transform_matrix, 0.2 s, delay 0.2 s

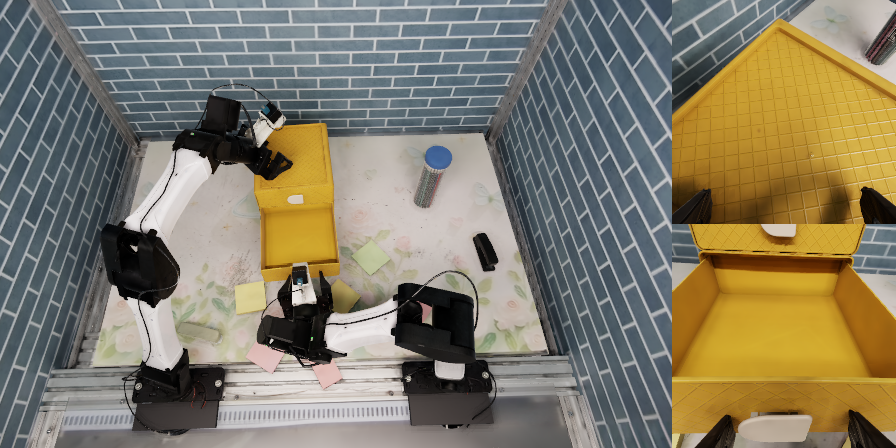R 212 14 114, 95 5 -32, 7 -100 5, 69. L 485 82 241, 46 -56 -69, -75 -66 3, 92. Camera -144 -44 986, 50 -2 -87, -3 -100 0
right matrix: 0.317 0.066 0.946 0.212 0.073 -0.996 0.045 0.014 0.946 0.055 -0.320 0.114; gripper: 0.069
left matrix: 0.473 -0.754 0.457 0.485 -0.504 -0.656 -0.561 0.082 0.723 0.035 -0.690 0.241; gripper: 0.092

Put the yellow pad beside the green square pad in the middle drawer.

right matrix: 0.312 0.068 0.948 0.186 0.055 -0.997 0.054 0.002 0.948 0.035 -0.315 0.125; gripper: 0.070
left matrix: 0.570 -0.658 0.491 0.453 -0.493 -0.753 -0.436 0.103 0.657 0.006 -0.754 0.289; gripper: 0.093
